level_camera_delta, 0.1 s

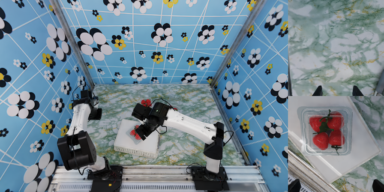R 13 673 301, -15 98 15, 72 0 69, 93. L -321 733 417, -8 97 24, 100 7 4, 40. Camera 885, -1 77 63, 100 1 0

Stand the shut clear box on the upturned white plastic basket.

R502506498499500498501 L500500500500500500501
